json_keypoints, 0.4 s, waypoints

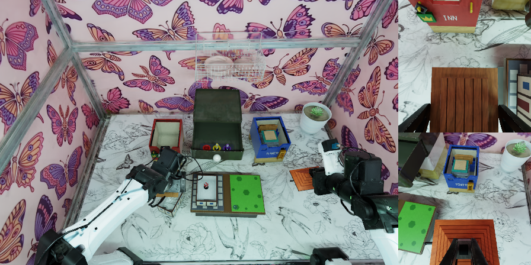R 234 -281 274, 74 10 -67, 14 -99 0, 16. L 268 187 161, 48 -1 -88, -2 -100 0, 79. Camera -123 71 906, 64 0 -77, -1 -100 -1
{"right": {"points": [145.3, -292.8, 353.6, 231.5, -262.7, 273.6, 236.5, -298.3, 273.7]}, "left": {"points": [210.5, 187.7, 265.7, 267.4, 137.3, 160.4, 269.2, 236.7, 160.7]}}

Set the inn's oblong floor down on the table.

{"right": {"points": [145.5, -292.7, 353.6, 232.2, -265.7, 273.8, 236.4, -295.1, 273.9]}, "left": {"points": [225.8, 279.2, 214.2, 291.2, 230.5, 114.4, 294.5, 323.9, 114.8]}}
